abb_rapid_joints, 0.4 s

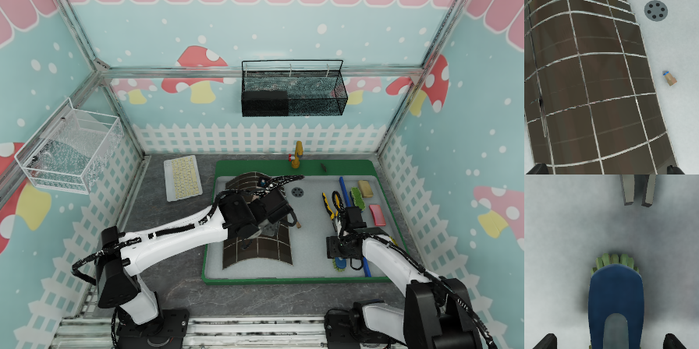R joints 9 71 33 -36 2 8, 230 -278 47, 27 0 -96, -1 -100 0, 68. L joints -63 95 89 -58 -27 -43, 251 -5 223, 58 -12 -81, -20 -98 0, 72. Camera -126 -7 878, 64 0 -77, 2 -100 2
T_ROB_R: MoveAbsJ [8.7,70.7,33.3,-36.4,1.6,8.0], vmax, fine, tool0;
T_ROB_R: g_MoveTo 67.6;
T_ROB_L: MoveAbsJ [-63.0,95.2,89.0,-58.0,-27.3,-43.5], vmax, fine, tool0;
T_ROB_L: g_MoveTo 71.6;

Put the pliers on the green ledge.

T_ROB_R: MoveAbsJ [8.2,71.5,31.8,-35.3,1.1,7.5], vmax, fine, tool0;
T_ROB_R: g_MoveTo 68.2;
